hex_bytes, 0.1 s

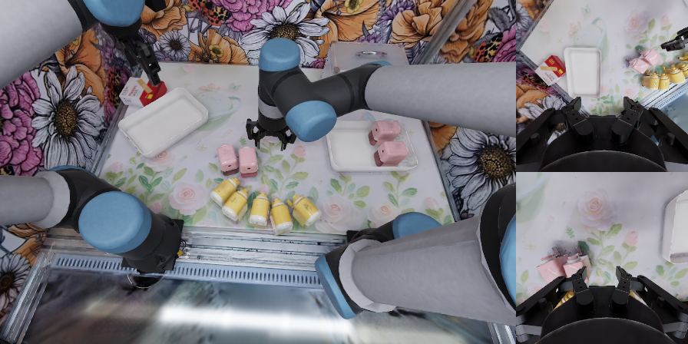R 39 573 393, -1 100 -1, 99 1 -12, 60. L -264 385 469, -3 100 -1, 70 1 -71, 85. Camera 689, 0 88 47, 100 0 0

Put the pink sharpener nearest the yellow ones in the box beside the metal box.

7727438167FE7FB74A4CA800800800800800800005
